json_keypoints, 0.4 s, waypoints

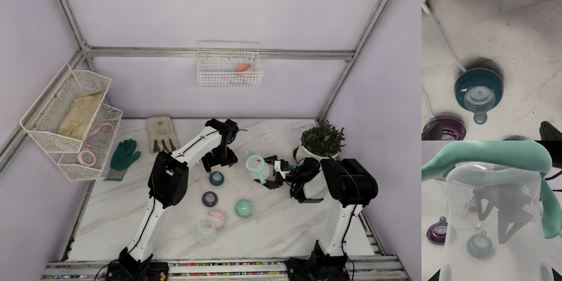R 331 -136 128, 20 98 0, 93 -19 31, 78. L 373 16 83, 3 -7 -100, 31 -95 8, 86. Camera -143 82 870, 65 -3 -76, -2 -100 2
{"right": {"points": [307.0, -253.3, 128.8, 284.7, -126.5, 113.1, 376.5, -144.7, 143.8]}, "left": {"points": [369.2, 24.3, 203.0, 389.8, -34.1, 87.5, 356.5, 65.9, 79.3]}}

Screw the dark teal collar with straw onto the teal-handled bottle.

{"right": {"points": [307.9, -253.2, 129.9, 304.6, -130.2, 120.3, 358.6, -141.0, 138.2]}, "left": {"points": [365.2, 25.6, 193.4, 381.2, -24.0, 72.9, 345.5, 76.2, 73.9]}}
